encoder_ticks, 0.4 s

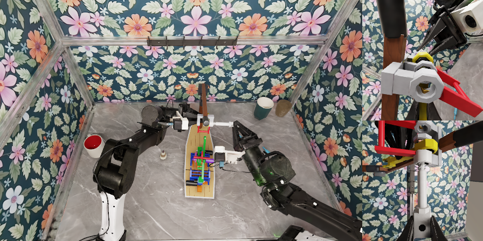R joints 39 60 32 43 16 -101, 314 -116 344, 90 36 23, -26 3 97, 21. L joints -20 118 82 78 80 14, 366 -16 322, -23 -97 10, -57 5 -82, 11. Camera -107 72 900, 63 -1 -78, -1 -100 0
2490,2730,2410,2536,2232,902,21,1816,3392,2984,2939,2959,2207,11

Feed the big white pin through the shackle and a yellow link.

2495,2735,2412,2534,2231,900,10,1818,3388,2980,2923,2964,2220,0
